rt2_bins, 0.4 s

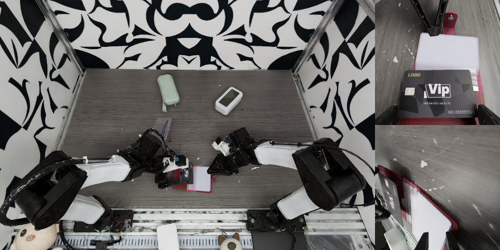R 179 -87 23, -12 70 -71, 10 -70 -70, 18. L 169 43 38, 2 -74 -67, -100 -2 0, 84. Camera -93 18 839, 51 -1 -86, 0 -100 1

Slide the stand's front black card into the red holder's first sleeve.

0 128 128 128 129 128 128 205 128 128 128 128 128 128 30
